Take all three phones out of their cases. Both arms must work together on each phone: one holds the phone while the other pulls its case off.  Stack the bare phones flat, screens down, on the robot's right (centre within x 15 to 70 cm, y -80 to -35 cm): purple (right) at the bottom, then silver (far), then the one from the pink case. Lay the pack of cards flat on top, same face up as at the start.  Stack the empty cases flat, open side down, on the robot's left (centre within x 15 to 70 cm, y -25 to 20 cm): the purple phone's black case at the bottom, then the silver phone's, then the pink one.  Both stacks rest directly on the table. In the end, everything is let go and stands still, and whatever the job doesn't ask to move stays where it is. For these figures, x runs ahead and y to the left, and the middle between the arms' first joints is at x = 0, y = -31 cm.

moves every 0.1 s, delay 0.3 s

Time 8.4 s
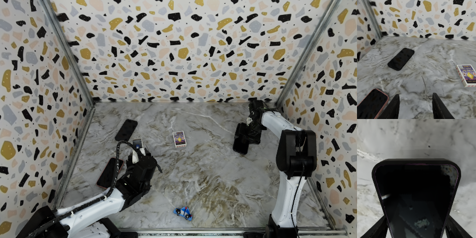C549 R583707397486597520592520467074 L462678361481532593598503519040

R460456524522505515490 L514489479503499501500
R454454522522505517490 L523485473504501502500
R462455521520504514490 L515485481504499501500
R460452521520503516490 L511483481506499501500
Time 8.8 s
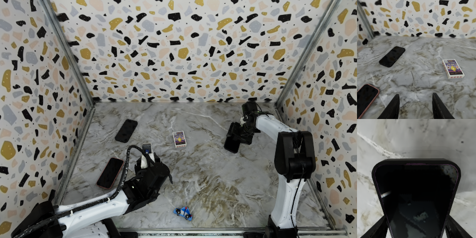C549 R573707399480594529589530466074 L472676354487532594599502513040

R459450518521503518490 L510483477507499502500
R453448515521503520490 L517480470508503502500
R461448516520502517490 L510481479507500502500
R457445516520501518490 L506480479508500502500
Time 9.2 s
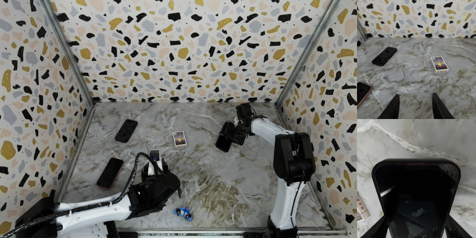C549 R563706400471589536585541466074 L480674347494530595600501506040

R457444515521501519490 L506479476509501502500
R452442512521501521490 L513475468510504502500
R460444513519501519490 L506478478509501501500
R459440510519500520490 L503477479510501501500
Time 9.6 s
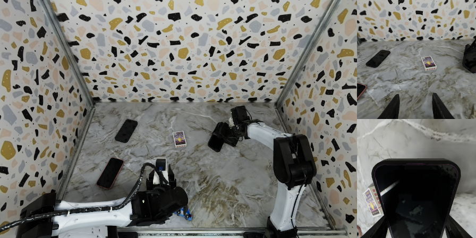C549 R553704399462583541579552467074 L488670338501525597600501498040

R459437506519499522490 L502476476512503501500
R455435500519498524490 L508471468514506500500
R462438503518498521490 L503474477512503500500
R459435501518497522490 L496479490509498500500
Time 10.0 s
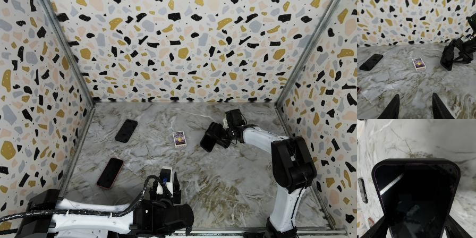C549 R543701397453576545572562469073 L493666329510519598599500490040

R458433499518497523490 L491487500507496502500
R456432494518496525490 L491490502506496503500
R463435498518496521490 L492491502506497502500
R464432495517495523490 L493491502505497502500
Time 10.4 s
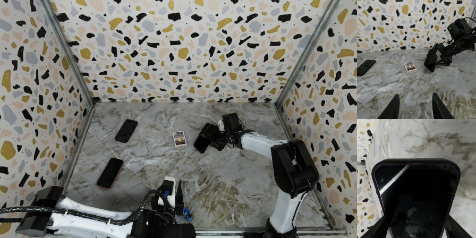C549 R534698393444568546564572472073 L497661321518513597598498482040

R464430492517495524490 L494492501504497502500
R470434494516496521490 L495496501503498502500
R467431491516495522490 L498497500
R465429485516493524490
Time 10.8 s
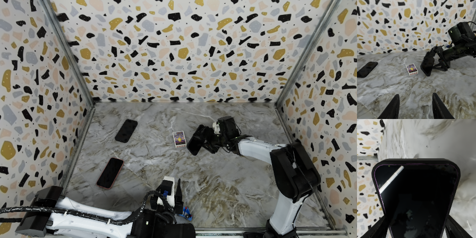C549 R525695388435560546555579475073 L496660322517510598599499483040

R472434489516494521490
R470431484515493523490
R469429482515493524490
R475433486515494521490
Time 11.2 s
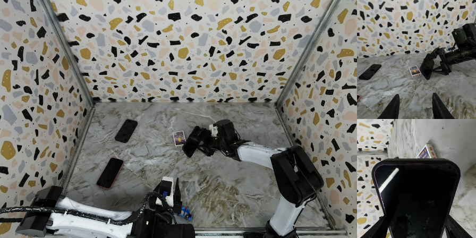C549 R519691382427552544547585477073 L495659322515508599599501485040

R473430480515492523490
R473428476515491524490
R478433481514493522490
R476431477514492523490
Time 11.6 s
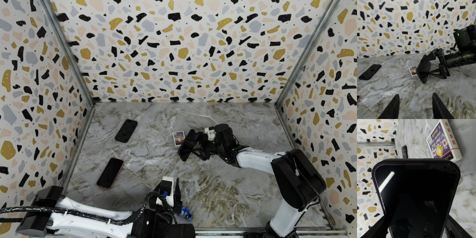C549 R512688376420544540539590478073 L495659322515508599599501485040

R478429472514490524490
R483433478514492522490
R483431472513490523490
R483430471513490523490
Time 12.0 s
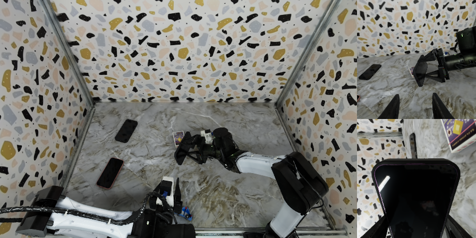C549 R507684369414536535530593479073 L495659322515508599599500485040

R486434473513492521490
R487435473513491521490
R489436476513492521490
R491438477512493520490
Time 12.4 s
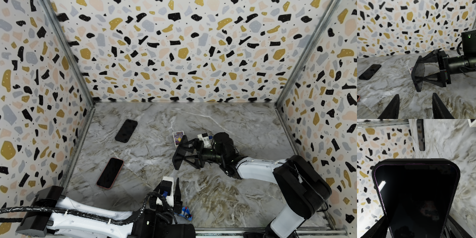C549 R504680361408528529522595480073 L495659322515508599599500485040

R492440478512493519490
R493440480513494518490
R494442484513495518490
R495444485513495517490
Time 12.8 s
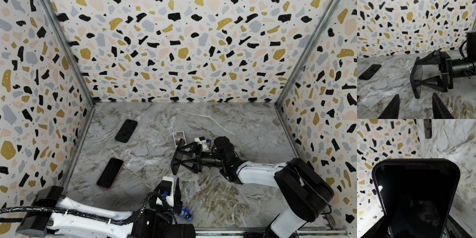C549 R501677355405521523517596479073 L495659322515508599599500485040

R495445485513495517490
R496446485513496516490
R496446484513496516490
R497447487513496515490
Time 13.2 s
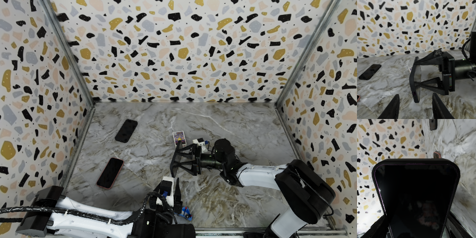C549 R500675351403517520513597479073 L495659322515508599599500485040

R498448491513497515490
R499449493513498514490
R499450494513498514490
R499451494513498513490
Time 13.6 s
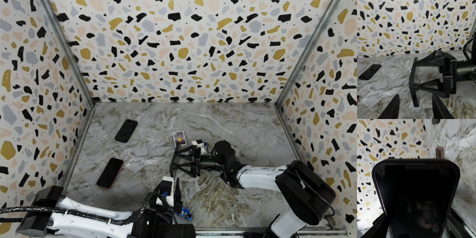C549 R499674349403515518511597479073 L495659322515508599599500485040

R499451494513498513490
R499455495513498513490
R498464496511499511490
R498477499508500507490
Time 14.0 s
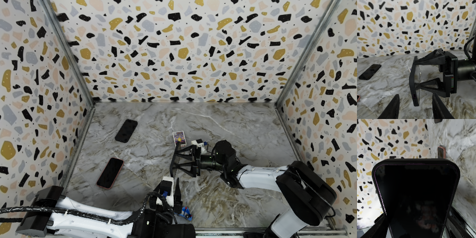C549 R499672348402513517509598480073 L495659322515508599599500485040

R499486500505500504490
R500491502503501503490
R500494502502501502490
R500496502
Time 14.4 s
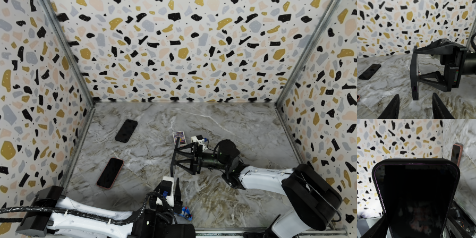C549 R498663347401503516502599488073 L495659322515508599599500485040

R500499502
R500500502
hold
hold
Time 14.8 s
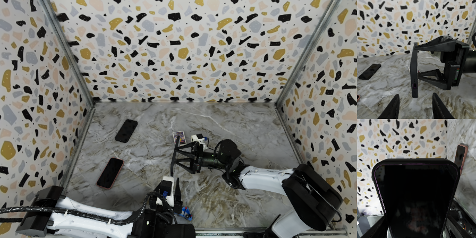C549 R498661347401501516499600490073 L495659322515508599599500485040

R498499489
R496498476
R496499468
R498505469
R499511479497503497490
R500516492496504496490
